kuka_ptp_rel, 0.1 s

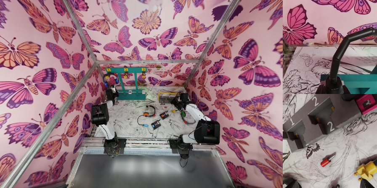R joints -3 83 56 -32 -10 36, 359 -294 116, 53 15 -84, -47 -77 -43, 74. L joints 10 107 60 26 9 5, 530 375 147, 94 2 -34, 1 -100 -1, 20. Camera -107 35 872, 63 3 -78, 2 -100 -2

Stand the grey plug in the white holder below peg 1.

R: PTP_REL {A1 0.79, A2 1.70, A3 1.98, A4 -3.49, A5 -0.39, A6 2.32}
R: GRIP(73.4)
L: PTP_REL {A1 -0.12, A2 0.09, A3 -0.70, A4 0.80, A5 -0.06, A6 -0.12}
L: GRIP(6.1)
